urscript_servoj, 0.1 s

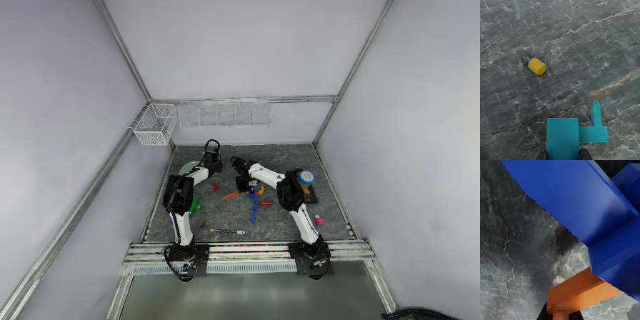R joints 42 132 110 -63 -14 108, 323 41 35, -9 25 -96, -92 -39 -2, 12. L joints -13 114 72 -3 -3 0, 506 191 65, 69 -13 -72, -20 -98 -2, 19. Camera -108 38 889, 62 0 -78, -2 -100 -1
servoj([0.7248, 2.3062, 1.9176, -1.0915, -0.2472, 1.8901]) # right
rq_move(224) # right
servoj([-0.2330, 1.9813, 1.2612, -0.0584, -0.0492, -0.0015]) # left
rq_move(204) # left

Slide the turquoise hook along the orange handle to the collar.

servoj([0.7285, 2.3474, 2.0147, -1.1666, -0.2415, 1.8986]) # right
rq_move(255) # right
servoj([-0.1682, 1.8296, 1.1967, -0.1916, 0.0473, 0.1503]) # left
rq_move(255) # left
